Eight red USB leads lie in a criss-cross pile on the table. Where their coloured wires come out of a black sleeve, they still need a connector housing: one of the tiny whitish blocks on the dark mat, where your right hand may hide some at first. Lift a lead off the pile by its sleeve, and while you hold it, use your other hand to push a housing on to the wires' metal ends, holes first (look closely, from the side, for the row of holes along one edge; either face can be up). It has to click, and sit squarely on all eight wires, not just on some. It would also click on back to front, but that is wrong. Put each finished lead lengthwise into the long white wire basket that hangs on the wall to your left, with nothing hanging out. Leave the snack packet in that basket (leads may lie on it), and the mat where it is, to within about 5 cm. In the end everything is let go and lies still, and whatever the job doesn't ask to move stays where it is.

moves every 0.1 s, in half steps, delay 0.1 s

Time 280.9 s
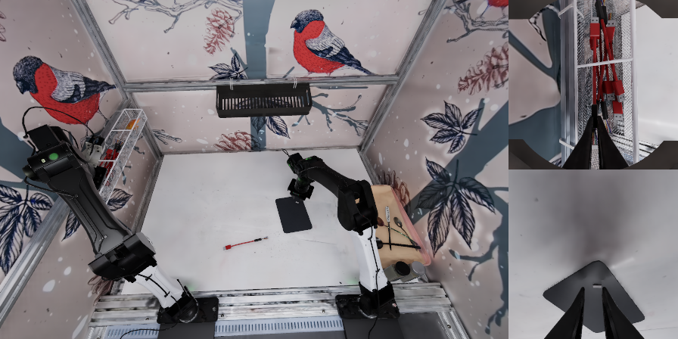C550 R549718382497600503589503455025 L374634349459582540589545499007

R502504494
R502502497 L505494496
L506488495
R499494504 L506490495
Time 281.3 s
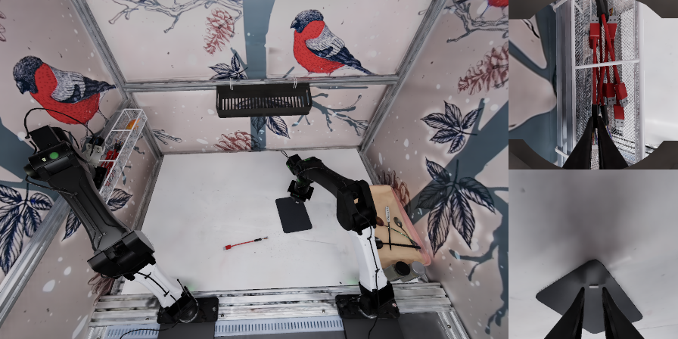C550 R550720381500600500589500455025 L373636350460583539590544499007

R498494506 L505492496
R498494506 L504498498
R498494506 L502498497
R499494504
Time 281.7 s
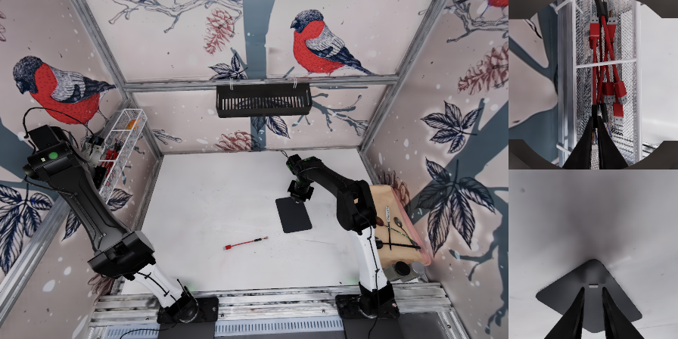C550 R550719381500600500589500455025 L373635350460583539590544499007

R498496503
hold
hold
hold
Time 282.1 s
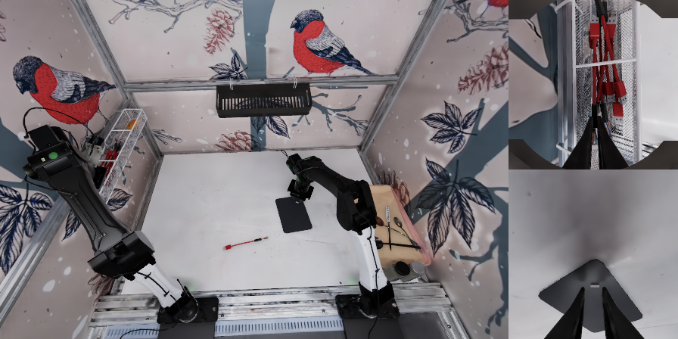C550 R549719381499600501589501455025 L373635349460583539590544499007

hold
R497502493499496502500 L501498498501500503514
R495502489495494504500 L501498498501500503513
R495502489495494504500 L501498498501500503511
R495502489495496504500
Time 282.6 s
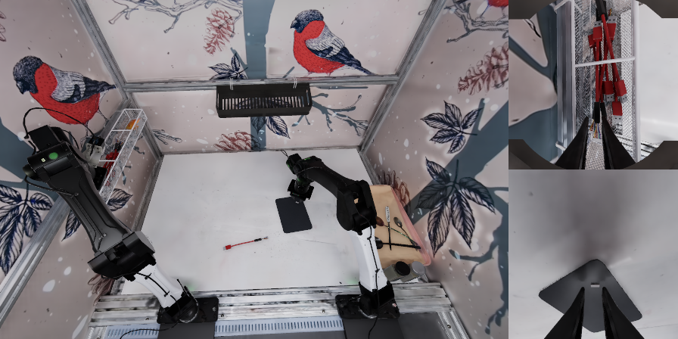C550 R549719381499600501590501456025 L374635349460583539590544499018

R495508489495498504500 L498500503
R497512491493498503500 L498504503
R497518491493498503500 L496504502
R498522489492498502500 L496502499
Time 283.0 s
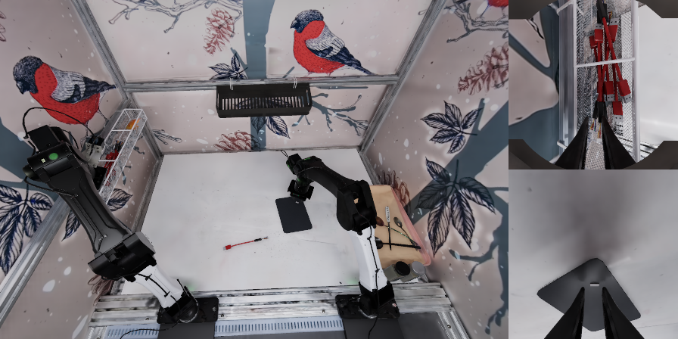C550 R549719381499600500591501458025 L373635349460582540590544499019

R498524489492500502500
R498524489492500502500
R497516491494500501500
R496512492
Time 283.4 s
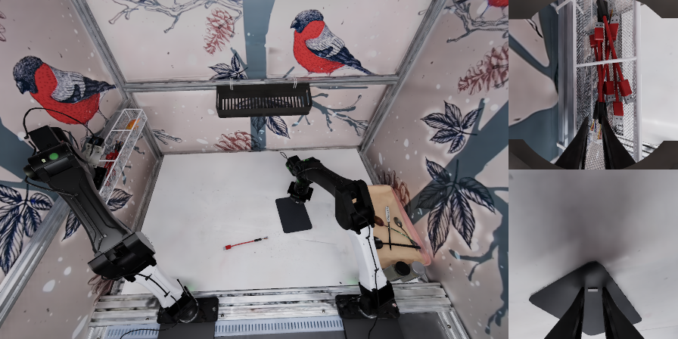C550 R550722380500600498591499458025 L373635349459582539590544500019

R495508494
R496506495
R497506493
R497506493
R496506492
R497506493
R499506494
